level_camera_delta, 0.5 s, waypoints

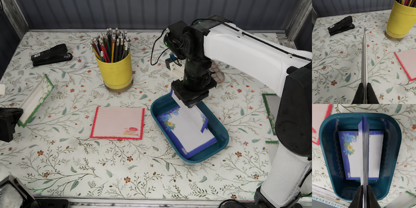R 88 566 400, -1 100 1, 86 0 51, 5. L -392 561 372, 24 50 83, 96 -1 -28, 4. Camera 704, -1 82 58, 100 2 0

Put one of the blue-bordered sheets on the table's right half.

R560490560496500497495 L500499500499500500496
